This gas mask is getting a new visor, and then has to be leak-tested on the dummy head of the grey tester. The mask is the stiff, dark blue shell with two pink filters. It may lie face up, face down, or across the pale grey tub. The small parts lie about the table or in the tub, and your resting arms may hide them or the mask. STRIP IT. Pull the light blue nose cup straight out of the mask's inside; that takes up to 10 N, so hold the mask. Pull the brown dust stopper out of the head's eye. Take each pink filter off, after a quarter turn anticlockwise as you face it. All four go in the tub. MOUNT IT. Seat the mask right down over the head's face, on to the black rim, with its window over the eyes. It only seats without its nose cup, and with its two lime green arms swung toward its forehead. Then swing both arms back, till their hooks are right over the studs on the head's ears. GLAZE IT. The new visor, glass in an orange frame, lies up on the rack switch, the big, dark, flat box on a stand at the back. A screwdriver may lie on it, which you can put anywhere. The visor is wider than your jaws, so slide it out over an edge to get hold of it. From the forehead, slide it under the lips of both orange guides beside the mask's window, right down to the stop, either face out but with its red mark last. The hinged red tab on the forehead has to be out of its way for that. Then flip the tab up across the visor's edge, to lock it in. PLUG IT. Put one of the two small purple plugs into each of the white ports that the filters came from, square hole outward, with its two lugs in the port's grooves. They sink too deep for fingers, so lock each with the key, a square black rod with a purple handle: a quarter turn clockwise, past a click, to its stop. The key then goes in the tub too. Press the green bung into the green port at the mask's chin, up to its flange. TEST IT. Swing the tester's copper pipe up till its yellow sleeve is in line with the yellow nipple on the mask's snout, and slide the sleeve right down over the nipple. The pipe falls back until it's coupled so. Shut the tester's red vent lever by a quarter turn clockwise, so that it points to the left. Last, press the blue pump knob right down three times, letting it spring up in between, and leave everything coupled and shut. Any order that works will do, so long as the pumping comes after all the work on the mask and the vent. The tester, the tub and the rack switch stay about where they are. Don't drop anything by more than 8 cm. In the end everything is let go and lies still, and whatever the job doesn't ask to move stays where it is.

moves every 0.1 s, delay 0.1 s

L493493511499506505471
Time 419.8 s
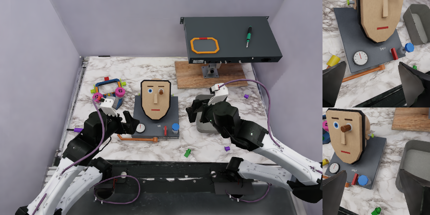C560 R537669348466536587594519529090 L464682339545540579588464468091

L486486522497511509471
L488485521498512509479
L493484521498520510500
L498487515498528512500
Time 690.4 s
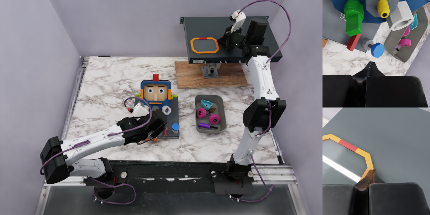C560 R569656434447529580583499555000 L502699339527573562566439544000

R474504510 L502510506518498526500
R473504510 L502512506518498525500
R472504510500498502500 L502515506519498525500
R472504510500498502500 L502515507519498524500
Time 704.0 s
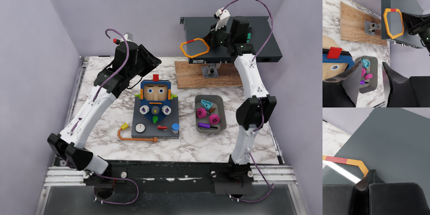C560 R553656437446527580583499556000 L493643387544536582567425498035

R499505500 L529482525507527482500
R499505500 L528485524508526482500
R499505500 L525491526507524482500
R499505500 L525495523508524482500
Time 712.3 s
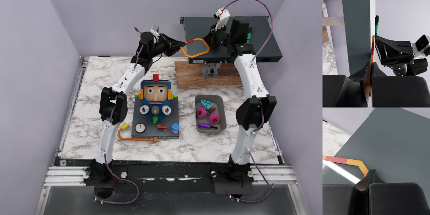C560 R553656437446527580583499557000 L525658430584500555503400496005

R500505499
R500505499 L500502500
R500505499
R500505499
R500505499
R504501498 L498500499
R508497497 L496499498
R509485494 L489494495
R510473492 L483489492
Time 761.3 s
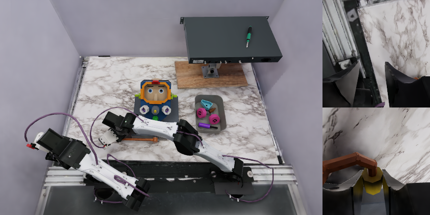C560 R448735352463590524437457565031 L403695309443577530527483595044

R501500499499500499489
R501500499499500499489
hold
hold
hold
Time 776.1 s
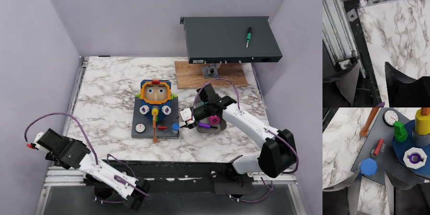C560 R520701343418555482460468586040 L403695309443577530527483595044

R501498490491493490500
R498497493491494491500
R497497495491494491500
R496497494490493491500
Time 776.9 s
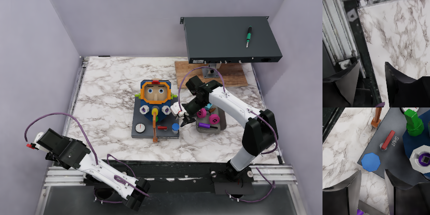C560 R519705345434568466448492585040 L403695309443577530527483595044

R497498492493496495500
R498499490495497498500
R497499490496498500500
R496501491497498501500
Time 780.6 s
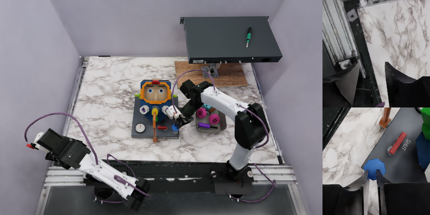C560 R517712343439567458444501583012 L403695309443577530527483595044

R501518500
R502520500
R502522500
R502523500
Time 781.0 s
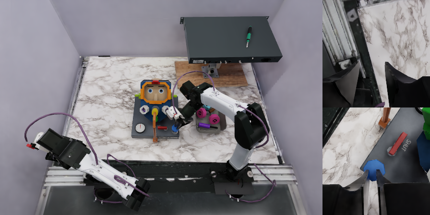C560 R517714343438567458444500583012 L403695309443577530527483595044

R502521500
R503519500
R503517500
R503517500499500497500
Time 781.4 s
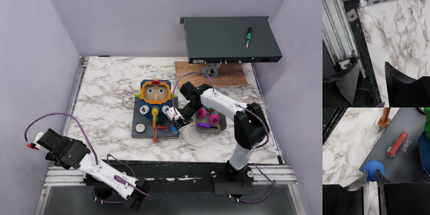C560 R517715343438566458444499583012 L403695309443577530527483595044

R503517500499500497500
R503517500499500497500
R504515500500500497500
R504511500
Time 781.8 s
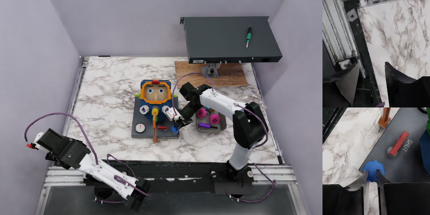C560 R516716343438566458444500583012 L403695309443577530527483595044

R504508500501499497500
R504508500501499497500
R504508500501499497500
R504509500501499496500
R504509500501499496500
R504509500501499496500
R504508500501499497500
R504509500501499496500
R504509500501499496500
R504508500501499497500
R504498500501499497500
R505488500501499496500
R505478500501499496500
R505469501501499497500
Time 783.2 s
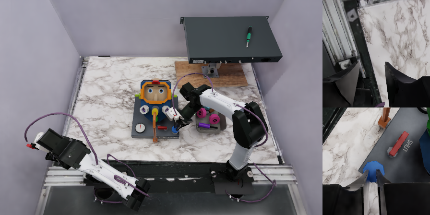C560 R516716343437565457444500583012 L403695309443577530527483595044

R505474500501499497500
R505481500502499497500
R505487500502499497500
R505489500503500498500
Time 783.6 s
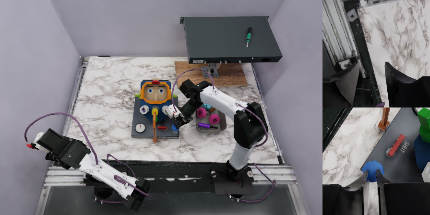C560 R516712343438565457444502583012 L403695309443577530527483595044

R504490501503500498500
R504490501503500498500
R504490501503500498500
R504491501
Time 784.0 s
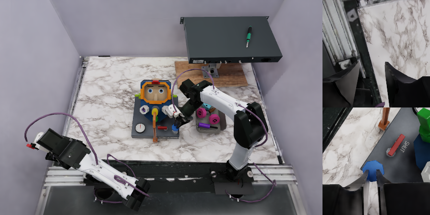C560 R517711343439566457444502583012 L403695309443577530527483595044

R503493500
R501495499
R500497499
R497497499
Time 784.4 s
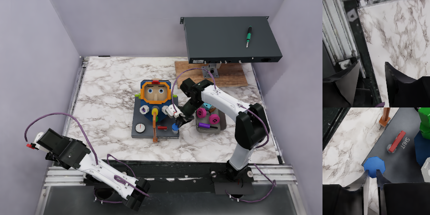C560 R518710343441569458444501583012 L403695309443577530527483595044

R497497499
R497497500
R497497500
R497498500
R497498500
R497498500
R498498499
R498498499
R498498499
R499499500
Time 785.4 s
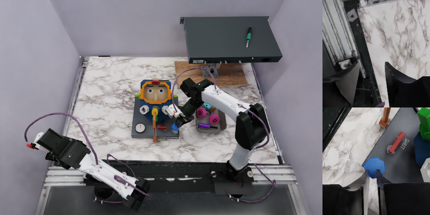C560 R518709343440568458444501583012 L403695309443577530527483595044

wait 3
R500506501
R499510501
R499516501
R500521500
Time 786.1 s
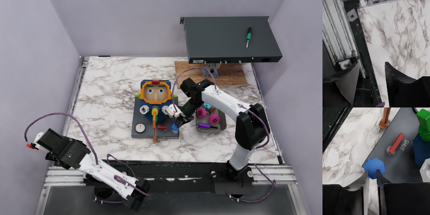C560 R517709343439568458444500583012 L403695309443577530527483595044

R500525499
R501522499
R502522499
R502523499
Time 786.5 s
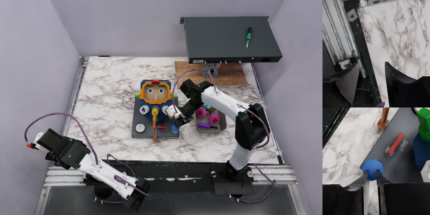C560 R517711343438567459444499583012 L403695309443577530527483595044

R502525499
R503527499
R503528499499499497500
R503526500499499497500
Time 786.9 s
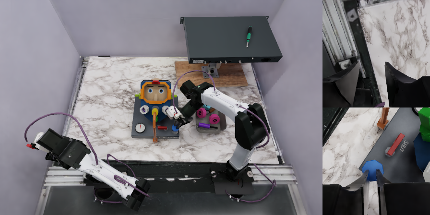C560 R516713343437566459444498583012 L403695309443577530527483595044

R503524500499499496500
R504523500499500496500
R504524499499500496500
R504524499499500496500
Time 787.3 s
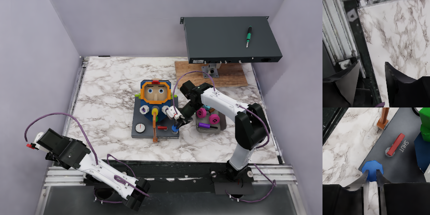C560 R516713343437566459444498583012 L403695309443577530527483595044

R504523500499499496500
R504520500499499496500
R504516500499500496500
R504511499500500496500
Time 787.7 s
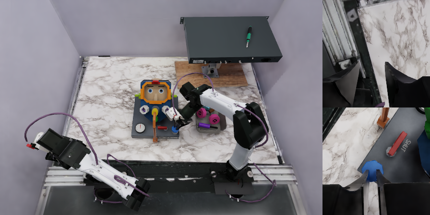C560 R516716343437566458444499583012 L403695309443577530527483595044

R504508499500499497500
R504508499500499497500
R504508499500499497500
R504508499500499497500
R504508499500499497500
R504508499500499497500
R504508499500499497500
R504508499500499497500
R504508499500499497500
R504508499500499497500
R504498499500499497500
R505488499500499497500
R505478499500499497500
R505468499501499497500
R504472500501500497500
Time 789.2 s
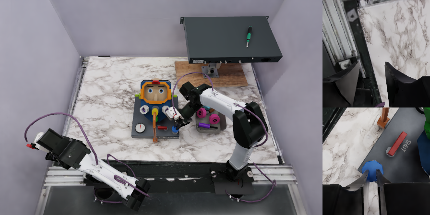C560 R516715343438566458444500583012 L403695309443577530527483595044

R505479499501500497500
R505485499502500498500
R505487499502500498500
R504488500503500498500
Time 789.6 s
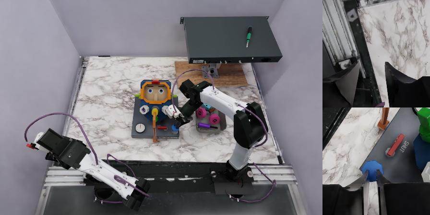C560 R516712343438566457444501583012 L403695309443577530527483595044

R504488500503500498500
R504488500503500498500
R503490500
R502493500
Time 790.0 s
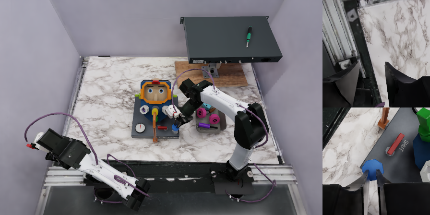C560 R517710343439568458443500582012 L403695309443577530527483595044

R500496499
R498497500
R497496500
R497496500
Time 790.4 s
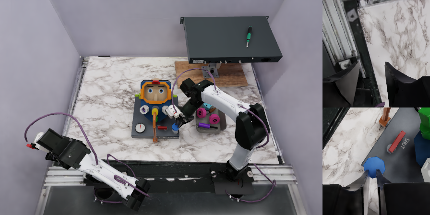C560 R518710343441569459443501582012 L403695309443577530527483595044

R497497500
R497497500
R497497500
R497498500
R498498500
R498499500
R498499499
R498499499
hold
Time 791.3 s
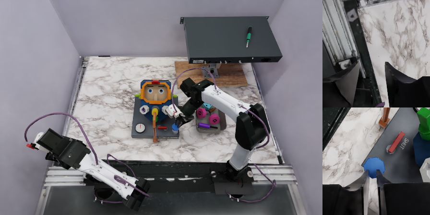C560 R518709343440569459444500583012 L403695309443577530527483595044

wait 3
R500505500
R500510501
R499516501
R500521501
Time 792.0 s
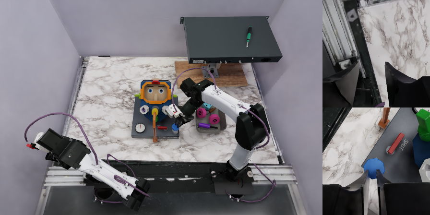C560 R517709343440568459444500583012 L403695309443577530527483595044

R500524499
R501521499
R501522499
R502523500
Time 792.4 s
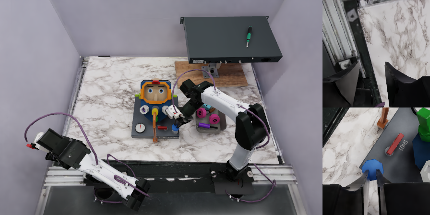C560 R517711343438567459444498583012 L403695309443577530527483595044

R502525500
R502526500
R503528500499500497500
R503526500499500497500
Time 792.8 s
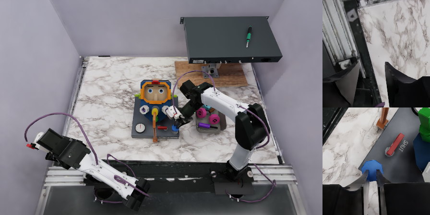C560 R516713343438567459444498583012 L403695309443577530527483595044

R503525500498499497500
R504523500498500496500
R504522500498500496500
R504522500498500496500
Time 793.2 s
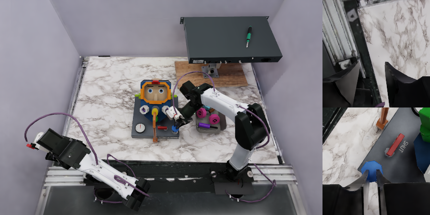C560 R516713343437566459444497583012 L403695309443577530527483595044

R504522500498500496500
R504521500498500496500
R504517500499500496500
R504512500500500497500
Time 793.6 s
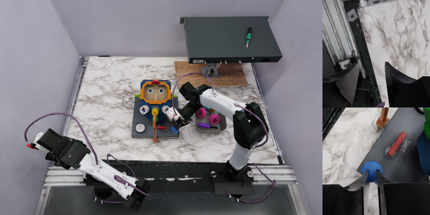C560 R516716343437566459444498583012 L403695309443577530527483595044

R505508500500500497500
R505508500500500497500
R505508500500499497500
R505508500500499497500
R505508500500499497500
R505508499500499497500
R505508499500499497500
R505508499500499497500
R505508499500499497500
R505508499500499497500
R505500500500499497500
R505492499500499497500
R505484499500499497500
R505477500500499497500
R506472500501500497500
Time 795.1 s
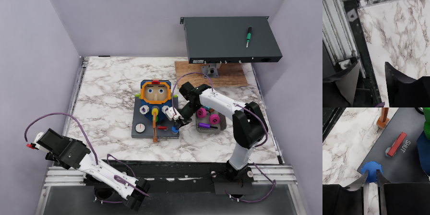C560 R516715343437566458444499583012 L403695309443577530527483595044

R506470499501500497500
R506468499501499497500
R506464499502500498500
R506470499502500498500
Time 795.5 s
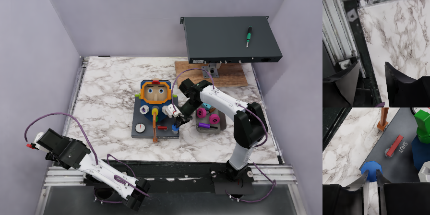C560 R516710344438566457444501583012 L403695309443577530527483595044

R506477497
R506482497
R505483498
R504483500503500500500
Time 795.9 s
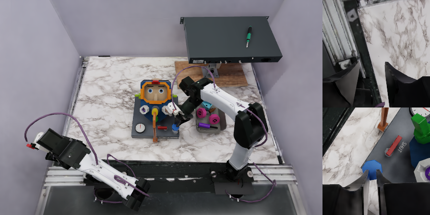C560 R516707344439566457444502583012 L403695309443577530527483595044

R504483500503500500500
R503485500503500500500
R502488499503499501500
R502493499
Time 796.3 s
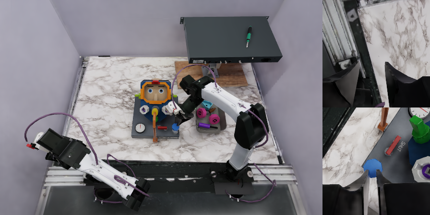C560 R517704344439567458444501583012 L403695309443577530527483595044

hold
R500502501
R499502501
R499502501
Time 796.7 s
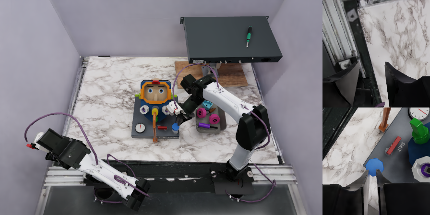C560 R517703343439568458443500582012 L403695309443577530527483595044

R499502501
R499502501
R499502501
R499502501
R499502500
R500502500
R506493499499506499533
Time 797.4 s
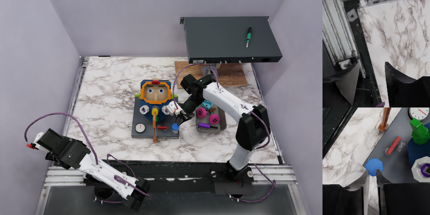C560 R517703343439568458443499582012 L403695309443577530527483595044

R512484499499511499533
R521477497499517499524
R529472497500521500500
R535474496499524500500
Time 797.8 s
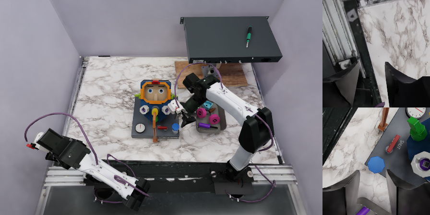C560 R520698343437568463449499586044 L403695309443577530527483595044

R536478497498524499500
R535482497497524499500
R535484497497524499500
R525492496496518499500
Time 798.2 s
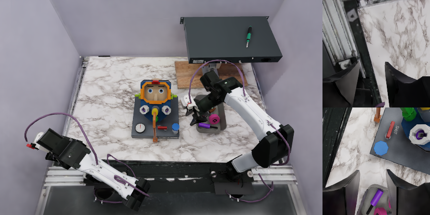C560 R530689342429567480469497595044 L403695309443577530527483595044

R515498496496511498500
R506504497495505498500
R503508498495503498500
R503508498495503498500
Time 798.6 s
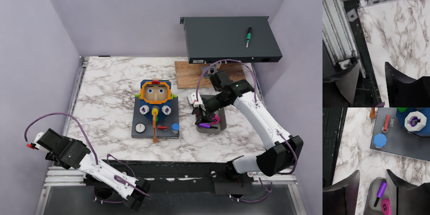C560 R535686342427567487479496598044 L403695309443577530527483595044

R503508499496503498500
R502507499496502498500
R502505500498502499500
R501503501
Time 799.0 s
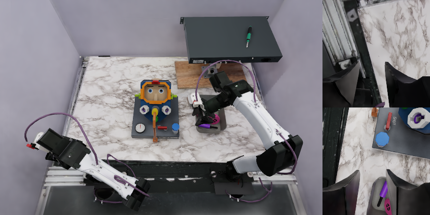C560 R535687341428568486481500598044 L403695309443577530527483595044

hold
hold
R499498502
R499498502
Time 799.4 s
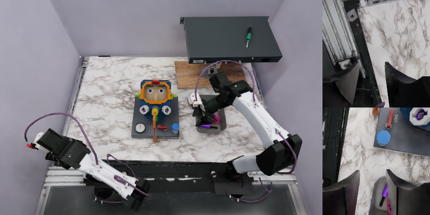C560 R536688341428568486482502598044 L403695309443577530527483595044

R499498502
R499498502
R499498501
R499498500
hold
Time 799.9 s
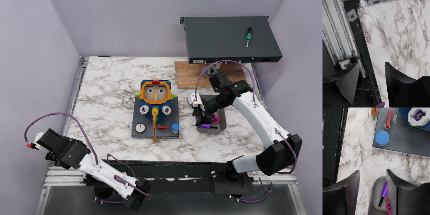C560 R535688341428568486482501598044 L403695309443577530527483595044

hold
hold
hold
hold
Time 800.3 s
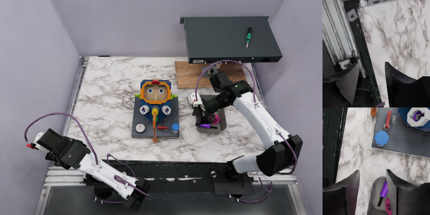C560 R535688341428568487482500598044 L403695309443577530527483595044

hold
hold
hold
hold
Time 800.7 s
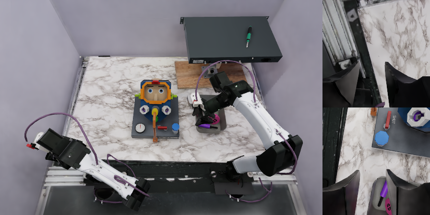C560 R535688341428568487482500598044 L403695309443577530527483595044

hold
hold
hold
hold
